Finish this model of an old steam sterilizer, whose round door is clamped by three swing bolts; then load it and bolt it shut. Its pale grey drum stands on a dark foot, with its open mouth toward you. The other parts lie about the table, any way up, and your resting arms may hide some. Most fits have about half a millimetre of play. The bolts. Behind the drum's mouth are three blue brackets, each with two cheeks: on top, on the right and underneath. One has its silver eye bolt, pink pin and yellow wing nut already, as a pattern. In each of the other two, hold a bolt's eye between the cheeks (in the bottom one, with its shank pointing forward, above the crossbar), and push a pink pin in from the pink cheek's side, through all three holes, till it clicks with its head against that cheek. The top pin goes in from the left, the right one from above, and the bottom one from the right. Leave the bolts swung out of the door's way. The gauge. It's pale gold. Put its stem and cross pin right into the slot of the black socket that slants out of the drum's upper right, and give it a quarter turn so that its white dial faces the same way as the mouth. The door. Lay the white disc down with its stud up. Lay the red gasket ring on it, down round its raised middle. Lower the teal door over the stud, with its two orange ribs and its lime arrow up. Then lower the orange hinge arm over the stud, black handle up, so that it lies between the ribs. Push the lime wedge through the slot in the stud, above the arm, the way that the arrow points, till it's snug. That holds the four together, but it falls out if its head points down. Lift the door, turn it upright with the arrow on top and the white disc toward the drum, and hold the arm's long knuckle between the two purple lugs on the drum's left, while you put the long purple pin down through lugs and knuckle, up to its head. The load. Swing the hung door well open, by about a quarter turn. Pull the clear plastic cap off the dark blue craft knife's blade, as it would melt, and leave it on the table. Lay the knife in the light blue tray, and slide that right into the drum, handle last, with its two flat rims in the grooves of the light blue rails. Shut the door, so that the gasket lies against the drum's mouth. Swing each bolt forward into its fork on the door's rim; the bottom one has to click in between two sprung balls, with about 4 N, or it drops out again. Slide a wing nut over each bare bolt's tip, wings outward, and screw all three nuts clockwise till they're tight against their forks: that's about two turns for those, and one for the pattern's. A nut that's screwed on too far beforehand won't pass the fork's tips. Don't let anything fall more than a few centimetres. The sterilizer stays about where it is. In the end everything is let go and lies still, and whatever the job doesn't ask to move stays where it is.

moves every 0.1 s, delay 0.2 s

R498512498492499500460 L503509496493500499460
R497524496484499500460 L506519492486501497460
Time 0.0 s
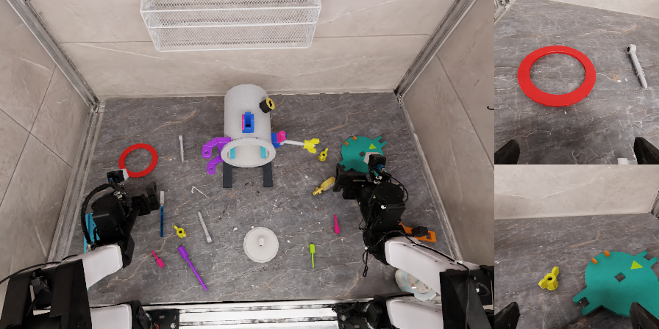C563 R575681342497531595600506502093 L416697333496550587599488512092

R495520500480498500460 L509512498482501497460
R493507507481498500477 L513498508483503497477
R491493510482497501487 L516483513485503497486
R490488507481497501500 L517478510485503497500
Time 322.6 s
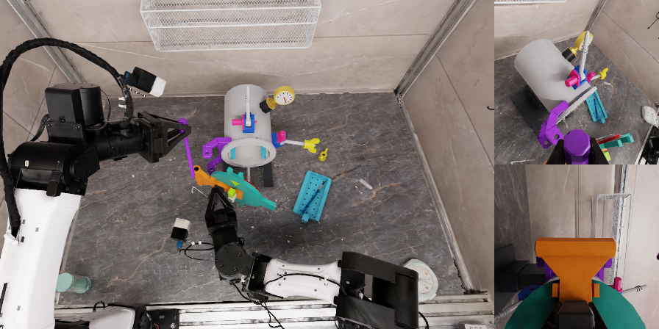C563 R479658314477499597501400499022 L468616330572547550568463437017

L515480506527511498490
L512480503523509498490
L512477502524509499490
L512477500525510499490
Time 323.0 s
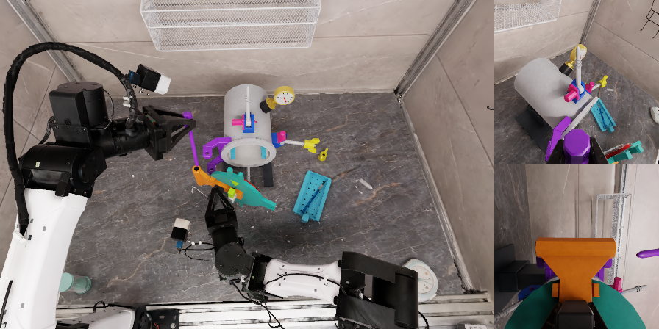C563 R479658314477499597501400499022 L470615333576539552564474427017

L511480498522509499490
L511484497520508499490
L511486497520508499490
L511488495518508499490
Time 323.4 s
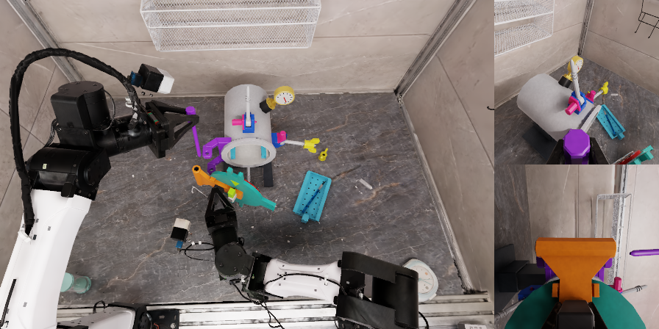C563 R479658314477499597501400499022 L472613335578533553560485421017

L509488495516507499490
L508487495513506499490
L506486495511505499490
L506486494510504498490
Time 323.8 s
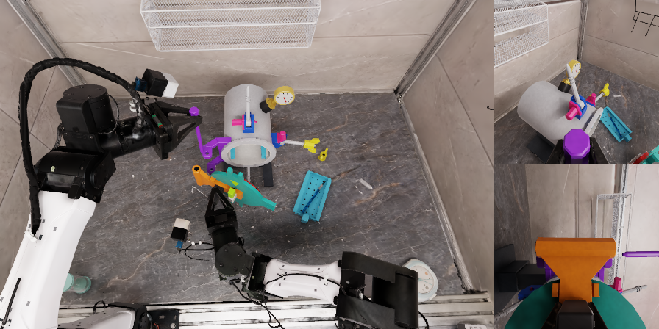C563 R479658314477499597501400499022 L473613335580529553557493418017

L505487494509504498490
L505488495508504498490
L504489496507503499490
L503492498505502499490
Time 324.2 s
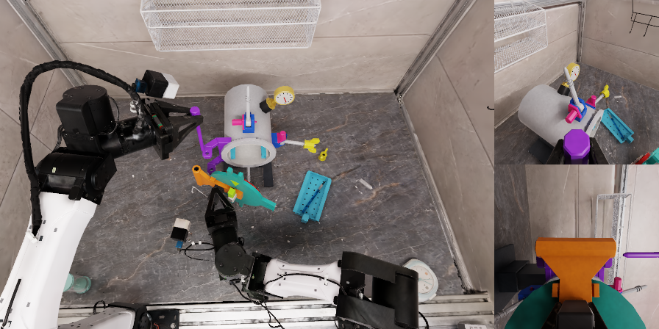C563 R479658314477499597501400499022 L474612335581527552555496417017

L502497499503501500490
hold
hold
hold
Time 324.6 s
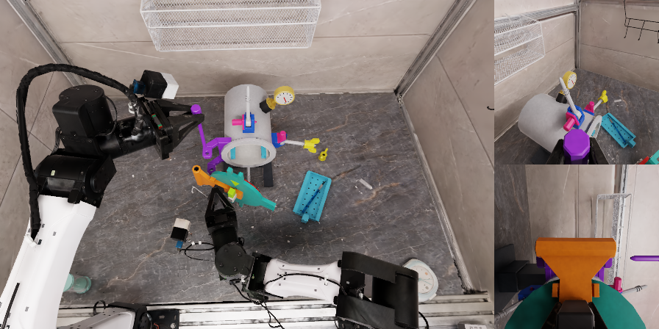C563 R479658314477499597501400499022 L475609334582523552553500415017

hold
R501501503 L500502501500499500490
R503502506499499499490 L500503501501500500490
R505501508 L500505501
R506501509 L499505501
R507500508499500500490 L499504501
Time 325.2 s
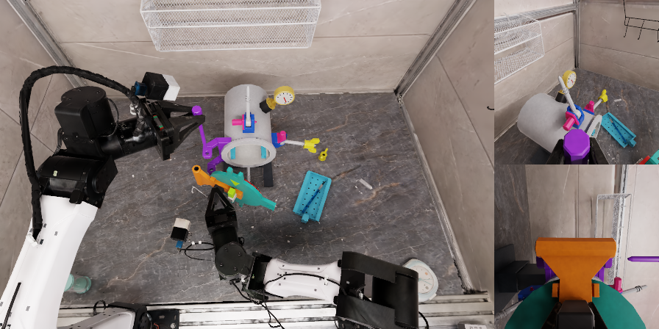C563 R479658315477499597501400499022 L475611334582523552553500415017

R506500505 L499502500
R505500503 L499502500501499500490
R505499502 L499504500
R505499502 L499504500
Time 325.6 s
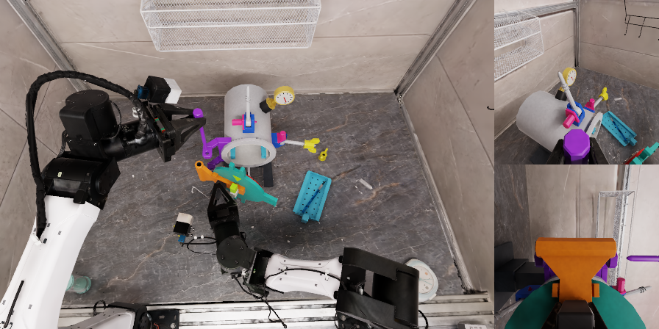C563 R480659317477500597500400500022 L475613334582523552553500415017

R505500501 L499502501
R505500500
R504499499
R504499499
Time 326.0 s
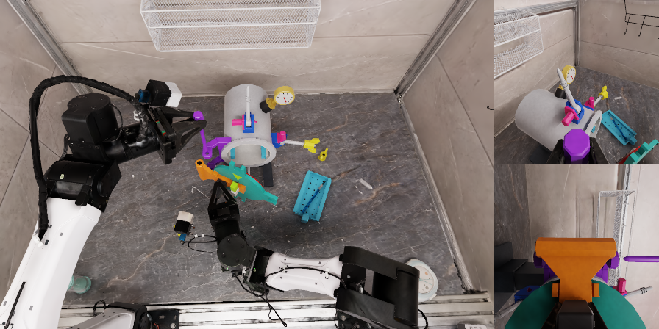C563 R480659318477500597500400500022 L475614334582523551553500415017

R504500499
R504499499
R504496500
R502494500
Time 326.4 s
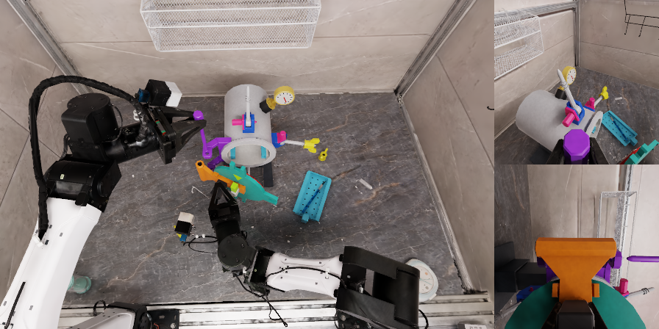C563 R481660318477501597499400500022 L475614334582523552553501415017

R501495500
hold
hold
hold
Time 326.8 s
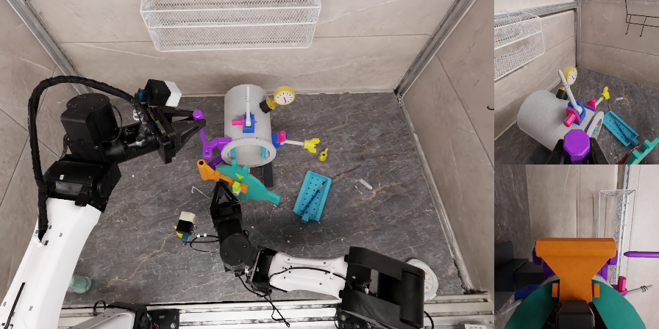C563 R481658318476500597500400501022 L475614334582523552553501416017

R500502500
R501503501
R501503502
R501503502
R502502503
R502502503
R502502503
R502501503
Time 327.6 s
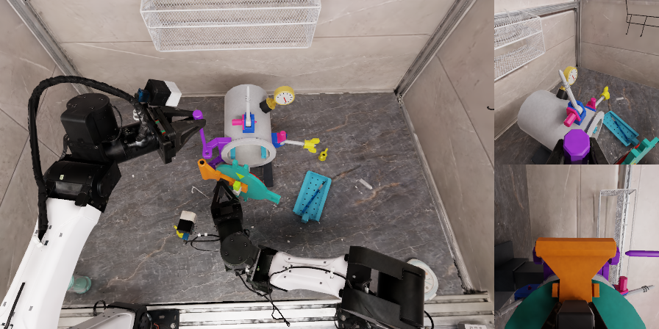C563 R482659319477501597500400501022 L475614334582523552554501416017

R503500505
R505500507
R507500509
R508500509
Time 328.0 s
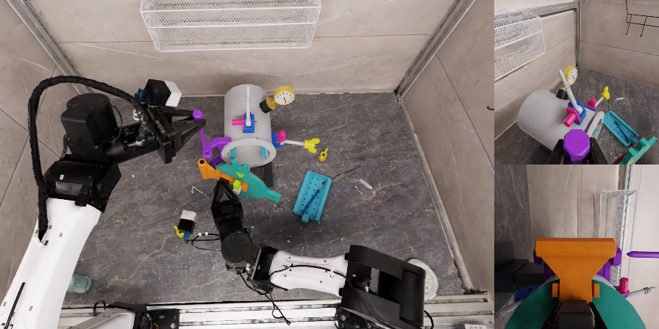C563 R482659319475501597500400501022 L475614334582523552554501416017

R509501509
R510501509500503500490
R509502508
R506501505
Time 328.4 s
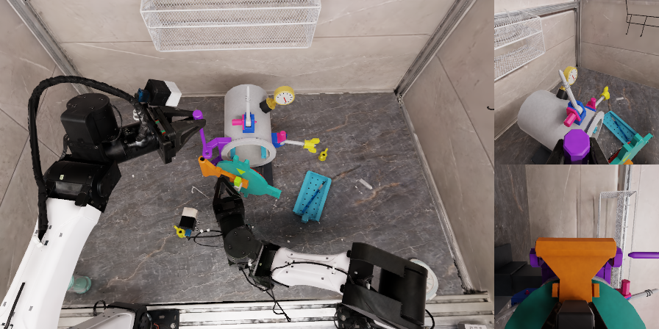C563 R483659322474500597501400501022 L475614334582523552554501416017

R504501502
R503501502
R503501501
R503501501
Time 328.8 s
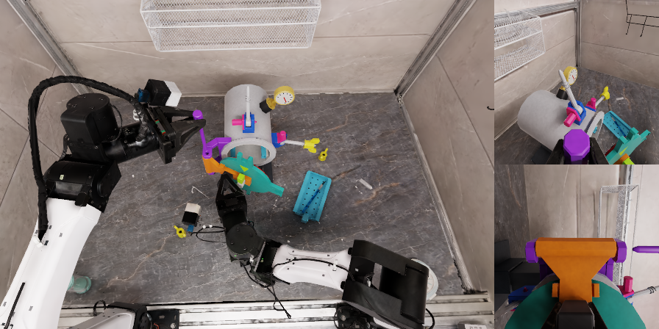C563 R484659323476500597501400501022 L475614334582523552554501416017

R503501501
R503501501
R503502501
R502501501
R502501501
R501501501
R501501501
R501501501
R501501501
R501501501
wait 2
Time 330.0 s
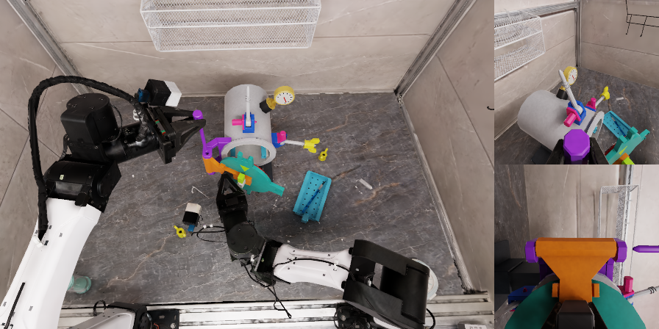C563 R484659324476500597501400501022 L475614334582523552554501416017

R499501498
R499501499
R499501498500500499490 L500502500499500500490
R500501498500500498490 L500504500
L500507500
L500508499
L500505499
L500501499
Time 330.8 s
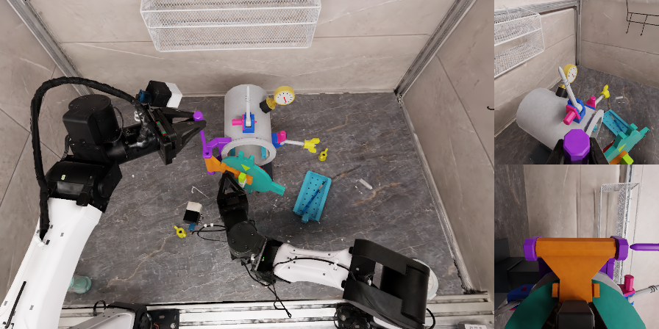C563 R485659324476500597501400501022 L475616334582524552554500416017

L500500500
L500501500
L500502500
L500502500
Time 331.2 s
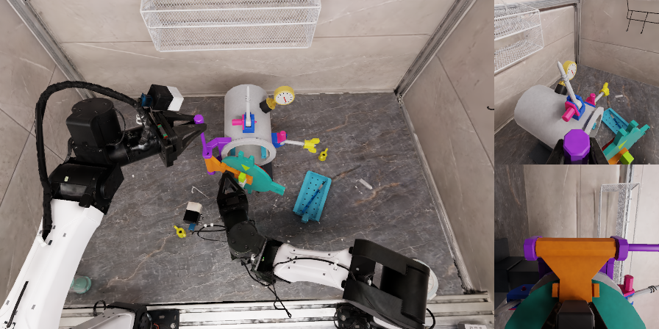C563 R485659324476500597500400500022 L475617334582524552554500416017

L500502500
L500503500
L500504500
L500505500
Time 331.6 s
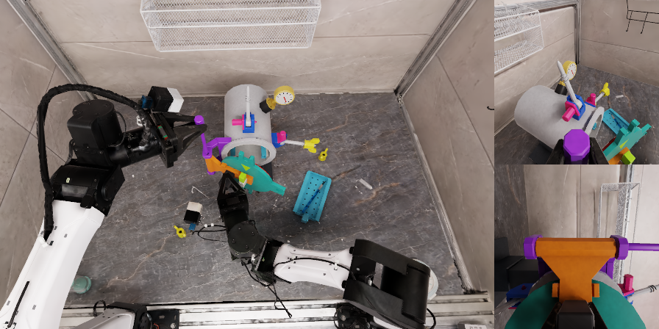C563 R485659324477500597500400500022 L475618334582523552553501415017

L500506500
L500506501
L499506501
L499505501
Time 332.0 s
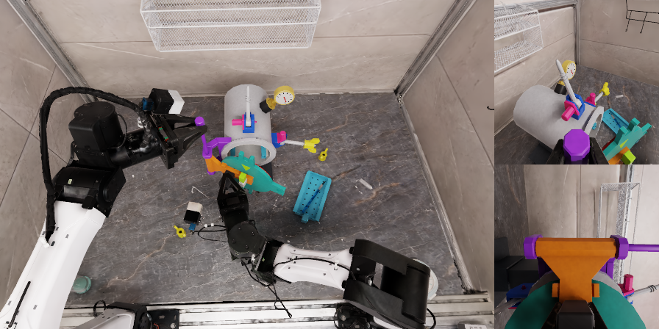C563 R485659324477500597500400500022 L475619334582523552553501415017

L499505500
L499505500
L499506500
L499508501
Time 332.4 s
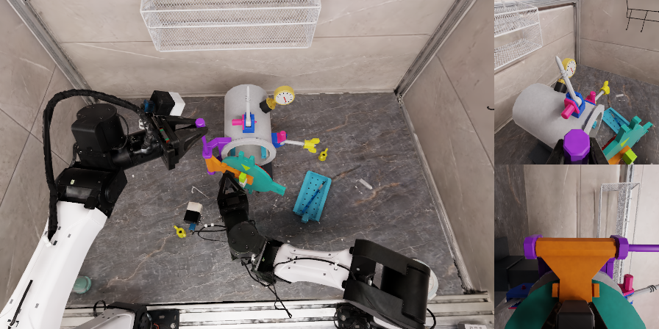C563 R485659324477500597500400500022 L475620334582523552553501415017

L499510501
L499512501
L499512502
L500512503497499500490
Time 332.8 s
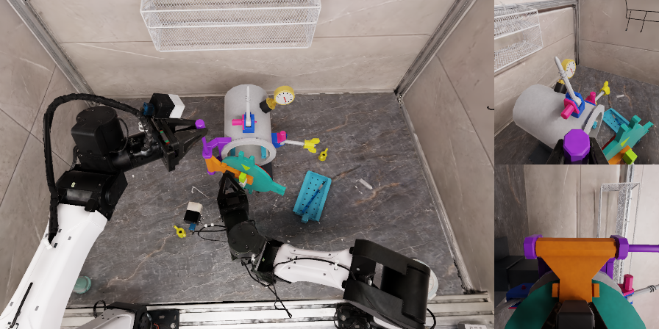C563 R485659324477500597500400500022 L475620333582522552553502415017

L500512503496499500490
L500512503496499500490
L500512504495499500490
L500512504495499500490
